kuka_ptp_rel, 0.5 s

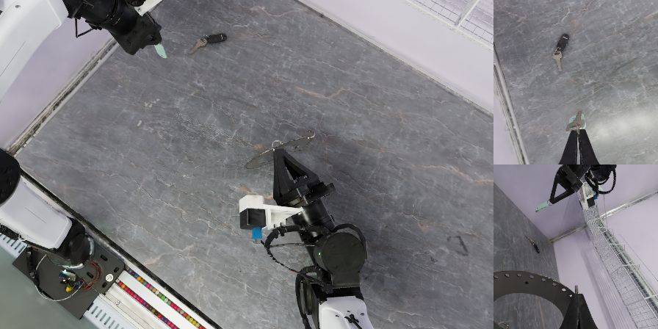R joints 40 110 46 69 -21 -63, 346 65 187, 48 87 8, 33 -27 90, 2. L joints 16 101 95 -63 13 28, 400 384 185, 38 -12 -92, -26 -97 1, 1. Camera 169 7 769, 22 16 -96, 58 -81 0

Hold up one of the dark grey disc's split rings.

R: PTP_REL {A1 -0.26, A2 1.16, A3 0.22, A4 2.13, A5 -0.91, A6 -11.09}
R: GRIP(0.0)
L: GRIP(0.0)
